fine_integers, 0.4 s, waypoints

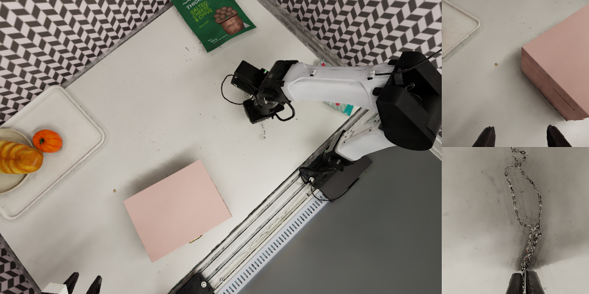R 249 -236 22, 2 0 -100, -34 -94 -1, 2. L 208 346 196, 50 -60 -62, -76 -64 0, 43. Camera 155 17 752, 13 -13 -98, -67 -74 1
24922,-23644,2159,-30909,5411,-235,225,20807,34594,19562,23023,-10692,11095,4322

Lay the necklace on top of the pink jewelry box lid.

22619,-21162,13014,-30762,1307,-1524,0,20806,34572,19564,23000,-10726,11095,4390
